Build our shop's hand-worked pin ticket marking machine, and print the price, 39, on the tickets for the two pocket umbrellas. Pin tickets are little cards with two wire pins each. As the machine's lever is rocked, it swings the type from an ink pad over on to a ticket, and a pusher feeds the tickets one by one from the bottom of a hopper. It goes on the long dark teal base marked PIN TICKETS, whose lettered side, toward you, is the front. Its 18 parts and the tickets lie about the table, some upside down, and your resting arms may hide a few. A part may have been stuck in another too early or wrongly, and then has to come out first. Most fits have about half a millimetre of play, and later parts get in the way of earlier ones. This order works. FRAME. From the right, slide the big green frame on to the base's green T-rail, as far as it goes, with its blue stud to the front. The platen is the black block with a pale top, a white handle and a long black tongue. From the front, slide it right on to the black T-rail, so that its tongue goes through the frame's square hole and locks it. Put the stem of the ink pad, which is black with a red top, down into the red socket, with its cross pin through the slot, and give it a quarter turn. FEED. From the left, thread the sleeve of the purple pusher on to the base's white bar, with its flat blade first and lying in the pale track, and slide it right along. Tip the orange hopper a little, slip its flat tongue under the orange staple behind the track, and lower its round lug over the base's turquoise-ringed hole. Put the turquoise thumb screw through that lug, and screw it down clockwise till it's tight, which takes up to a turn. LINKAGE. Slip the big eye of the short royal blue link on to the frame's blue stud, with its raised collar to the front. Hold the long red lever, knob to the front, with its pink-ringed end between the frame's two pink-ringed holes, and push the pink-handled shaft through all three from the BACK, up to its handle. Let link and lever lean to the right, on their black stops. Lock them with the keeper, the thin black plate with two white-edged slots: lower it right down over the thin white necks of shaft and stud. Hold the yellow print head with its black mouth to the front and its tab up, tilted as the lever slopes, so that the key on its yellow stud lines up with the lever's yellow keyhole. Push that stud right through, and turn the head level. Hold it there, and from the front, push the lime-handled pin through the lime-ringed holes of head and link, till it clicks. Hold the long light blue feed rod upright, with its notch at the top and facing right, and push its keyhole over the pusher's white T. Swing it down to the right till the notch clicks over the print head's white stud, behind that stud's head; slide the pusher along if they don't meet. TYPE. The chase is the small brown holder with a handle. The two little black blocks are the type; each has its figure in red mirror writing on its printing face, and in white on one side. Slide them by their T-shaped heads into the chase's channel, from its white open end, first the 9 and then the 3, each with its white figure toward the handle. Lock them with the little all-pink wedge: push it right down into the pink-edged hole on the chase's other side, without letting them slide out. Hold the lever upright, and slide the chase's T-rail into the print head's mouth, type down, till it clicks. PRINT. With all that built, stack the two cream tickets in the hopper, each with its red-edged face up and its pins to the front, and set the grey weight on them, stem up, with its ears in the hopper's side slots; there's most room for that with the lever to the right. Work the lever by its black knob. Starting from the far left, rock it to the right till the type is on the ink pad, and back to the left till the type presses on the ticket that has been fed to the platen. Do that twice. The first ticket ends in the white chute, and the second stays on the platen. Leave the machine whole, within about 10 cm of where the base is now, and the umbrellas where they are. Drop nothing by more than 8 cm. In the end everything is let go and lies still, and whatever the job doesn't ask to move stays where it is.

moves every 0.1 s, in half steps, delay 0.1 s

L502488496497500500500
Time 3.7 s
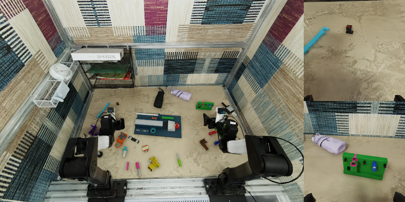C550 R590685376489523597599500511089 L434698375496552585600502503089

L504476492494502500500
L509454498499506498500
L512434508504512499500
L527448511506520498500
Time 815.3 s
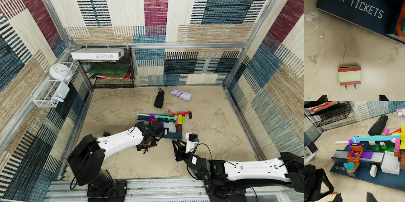C550 R526673326456527586586541531029 L485699330495597523596499527056

L495500497
L496500498
L497500497
hold
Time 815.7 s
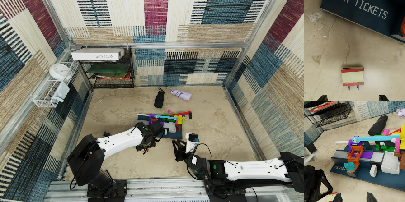C550 R526673326456527586586541531029 L484699330494597523596500527056

hold
hold
hold
L503514503500496497500
L506528508502492496500
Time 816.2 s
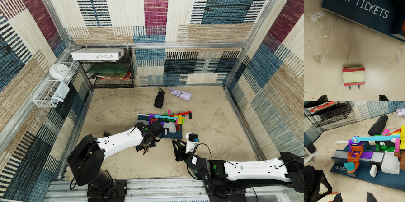C550 R526673326456527586586541531029 L484699330493597523596500527056

L506540508500488497495
L509546511499488496495
L509540511500490497500
L508538506499492498500
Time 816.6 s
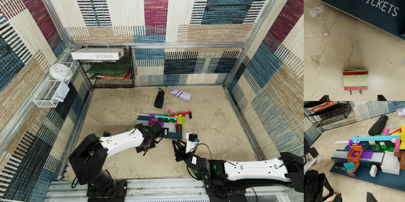C550 R526673326456527586586541531029 L484704329492597522595501531052

L509532508500494497500
L508532509
L505532506
L506530508
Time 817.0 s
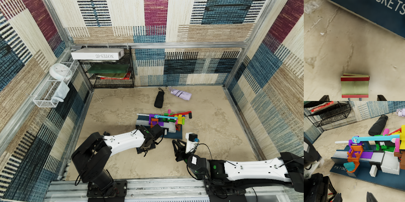C550 R526673326456527586586541531029 L484707330492597522595500533052

L506526508
L504526507497498500500
L501528507
L501524507
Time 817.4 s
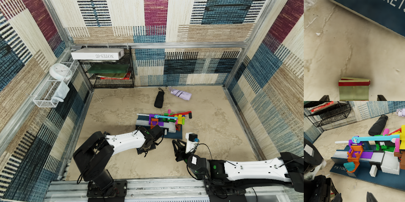C550 R526673326456527586586541531029 L484710330493597522594500533052

L500520506
L501514507
L500514506
L500514506
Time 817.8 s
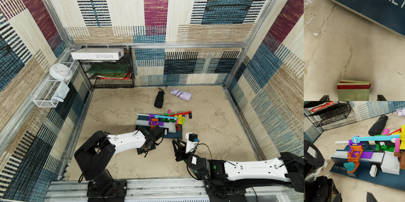C550 R526673326456527586586541531029 L484710330492597522594500533052

L500514506
L500512503
L503508500
L504502499
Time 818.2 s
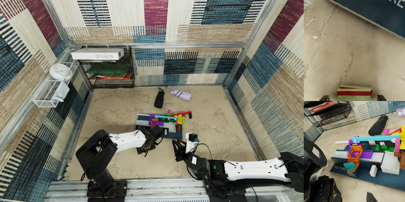C550 R526673326456527586586541531029 L484712331492597521594501534052

hold
hold
hold
hold
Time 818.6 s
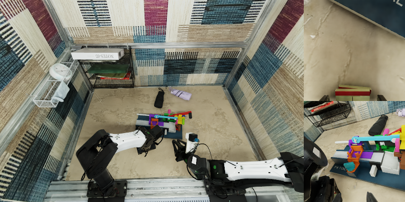C550 R526673326456527586586541531029 L484712331492598521594500534052

L500496500
L498494501
L500494503
L501494502
L501494502
L501494502
L501494502500500500495
L501494502500500500495
L501494502500500500495
L503494503502500499495
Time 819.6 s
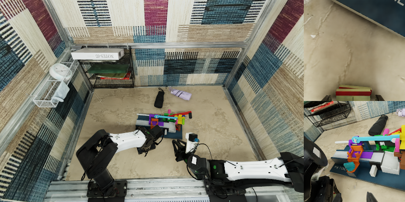C550 R526673326456527586586541531029 L484712330492598520594501534047

L503494503502500499495
L503496503502500499495
L503496503502500499495
L501496502
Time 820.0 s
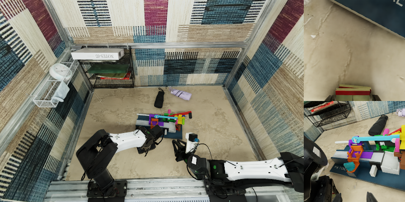C550 R526673326456527586586541531029 L484712331492598521594500534039

hold
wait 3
L500498500500500500495
L500498500500500500495
hold
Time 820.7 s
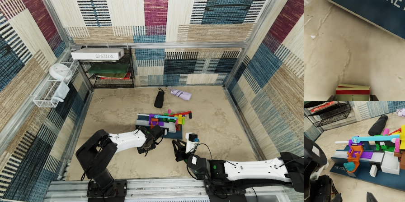C550 R526673326456527586586541531029 L484712331493598521594500534035

hold
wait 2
L501500502500500500495
L501500502500500500495
L500500500500500500495
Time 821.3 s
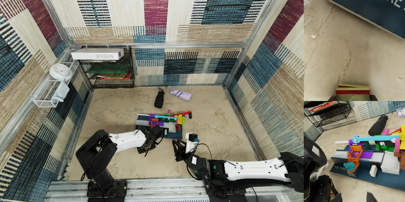C550 R526673326456527586586541531029 L484711331493598521594500534034

L500502500500500500508
hold
L500502500500500500495
L500502500500500500495
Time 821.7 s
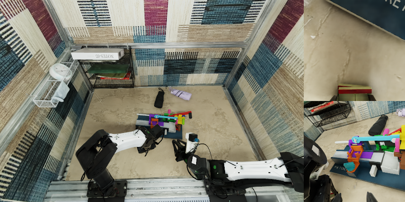C550 R526673326456527586586541531029 L484711331493598521594500534030

L500500500500500500495
L500500500500500500495
L500500500500500500495
L500500500500500500495
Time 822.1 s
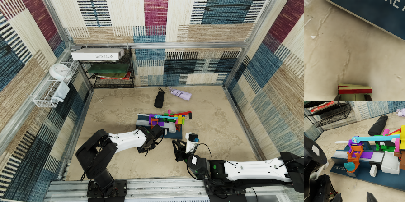C550 R526673326456527586586541531029 L484711331493598521594500534022

L500500500500500500495
L500500500500500500495
L500500500500500500495
L500500500500500500495
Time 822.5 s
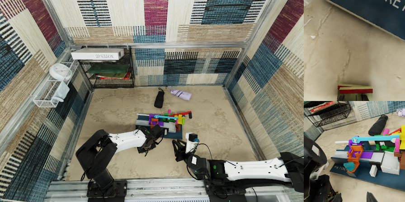C550 R526673326456527586586541531029 L484711331493598521594500534015

L500500500500500500495
L500500500500500500495
L500500500500500500495
L500500500500500500495
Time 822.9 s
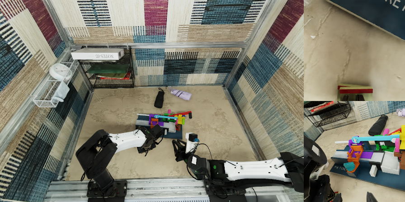C550 R526673326456527586586541531029 L484711331493598521594500534005

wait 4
L500496500
L500492500
L500492500500500500540
L500492500500500500540
